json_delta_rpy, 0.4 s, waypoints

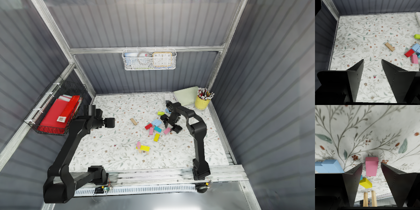R 325 -146 19, -21 23 -95, -75 -66 0, 45. L 297 293 210, 57 -2 -82, -4 -100 0, 44. Camera -129 -53 892, 63 -1 -78, -4 -100 -2

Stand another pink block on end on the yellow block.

{"right": {"position": {"x": -0.3, "y": 0.1, "z": -0.5}, "rotation": {"roll": 0.1, "pitch": 0.1, "yaw": -0.2}, "grip": 0.22}, "left": {"position": {"x": -0.1, "y": 0.5, "z": 0.1}, "rotation": {"roll": 0.0, "pitch": 0.4, "yaw": 0.0}, "grip": 0.52}}
